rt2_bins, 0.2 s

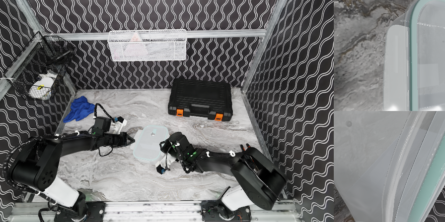R 269 -50 83, 58 52 -62, 20 65 73, 39. L 312 117 63, 31 -68 -66, -23 -73 64, 11. Camera -156 -72 869, 64 1 -77, -1 -100 -2

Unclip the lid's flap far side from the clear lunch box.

0 129 128 127 126 127 128 161 128 128 129 128 128 128 231
